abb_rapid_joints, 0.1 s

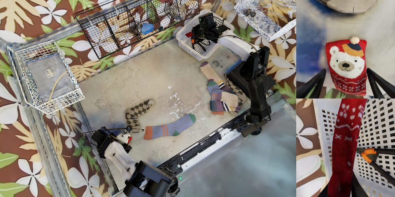R joints 2 144 129 -31 12 86, 652 -317 100, 68 -19 -71, -73 -9 -68, 26. L joints 29 102 59 -47 1 93, 262 445 20, 0 0 -100, -91 -42 0, 95. Camera 207 288 856, 25 -14 -96, -50 -87 0
T_ROB_R: MoveAbsJ [1.6,143.8,129.4,-31.2,12.2,86.2], vmax, fine, tool0;
T_ROB_R: g_MoveTo 26.2;
T_ROB_L: MoveAbsJ [28.9,102.2,59.3,-46.7,1.2,93.2], vmax, fine, tool0;
T_ROB_L: g_MoveTo 94.5;

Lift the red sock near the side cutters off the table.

T_ROB_R: MoveAbsJ [1.0,148.0,128.2,-27.5,11.3,85.3], vmax, fine, tool0;
T_ROB_R: g_MoveTo 21.0;
T_ROB_L: MoveAbsJ [28.6,102.7,57.3,-44.5,1.0,93.4], vmax, fine, tool0;
T_ROB_L: g_MoveTo 94.8;
